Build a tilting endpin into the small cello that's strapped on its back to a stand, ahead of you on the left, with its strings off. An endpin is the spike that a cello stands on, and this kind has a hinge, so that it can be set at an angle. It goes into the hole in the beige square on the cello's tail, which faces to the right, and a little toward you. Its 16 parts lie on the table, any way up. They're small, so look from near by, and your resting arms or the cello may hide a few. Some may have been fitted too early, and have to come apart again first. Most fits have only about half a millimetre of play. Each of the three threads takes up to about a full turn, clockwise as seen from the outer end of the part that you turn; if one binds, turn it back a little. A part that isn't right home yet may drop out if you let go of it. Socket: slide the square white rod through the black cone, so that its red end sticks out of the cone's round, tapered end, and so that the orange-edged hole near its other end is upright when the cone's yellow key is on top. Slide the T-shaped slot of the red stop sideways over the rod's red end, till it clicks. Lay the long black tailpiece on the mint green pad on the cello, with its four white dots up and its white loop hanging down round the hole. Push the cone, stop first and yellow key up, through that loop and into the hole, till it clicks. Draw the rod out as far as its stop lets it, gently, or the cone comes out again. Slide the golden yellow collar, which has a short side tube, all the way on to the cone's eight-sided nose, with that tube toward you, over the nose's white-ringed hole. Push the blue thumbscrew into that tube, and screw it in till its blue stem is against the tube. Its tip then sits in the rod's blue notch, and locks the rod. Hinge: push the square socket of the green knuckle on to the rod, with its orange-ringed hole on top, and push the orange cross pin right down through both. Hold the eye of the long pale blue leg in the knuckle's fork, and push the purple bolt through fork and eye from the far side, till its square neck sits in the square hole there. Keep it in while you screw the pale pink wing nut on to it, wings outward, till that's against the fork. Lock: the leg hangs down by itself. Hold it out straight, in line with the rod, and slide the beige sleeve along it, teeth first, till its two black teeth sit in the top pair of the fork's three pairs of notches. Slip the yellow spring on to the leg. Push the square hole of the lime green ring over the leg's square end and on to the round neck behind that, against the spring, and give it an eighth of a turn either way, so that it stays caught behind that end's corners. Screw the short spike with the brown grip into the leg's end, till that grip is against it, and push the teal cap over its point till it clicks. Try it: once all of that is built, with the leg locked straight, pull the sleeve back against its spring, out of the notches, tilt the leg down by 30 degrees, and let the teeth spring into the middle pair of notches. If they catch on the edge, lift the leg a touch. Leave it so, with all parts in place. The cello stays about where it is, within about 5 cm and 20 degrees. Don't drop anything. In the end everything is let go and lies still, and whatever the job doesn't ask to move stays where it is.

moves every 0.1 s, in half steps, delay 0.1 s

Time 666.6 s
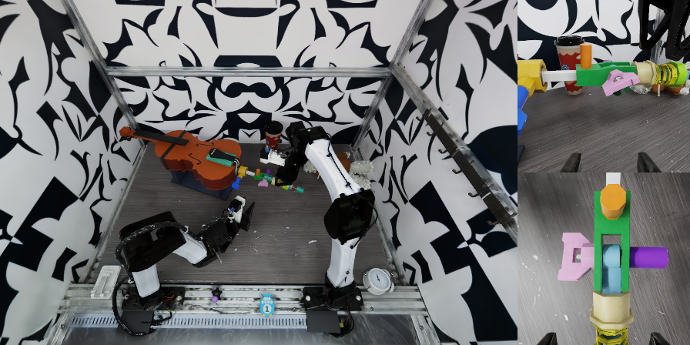C553 R522682374463593507531505595057 L495691357549498587587501451034

R503502508508502497500
R503492508510500498500
R505488507510500498500
R506484505510500498500
R507482504508500497500
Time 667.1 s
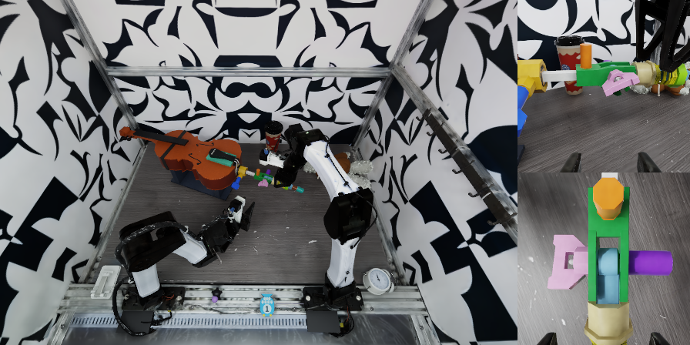C553 R521684374464593507532505595057 L495691357549498587587501451034

R506482503508500497500
R506482503508500497500
R506482503508500497500
R504484501507500498500
R503488503
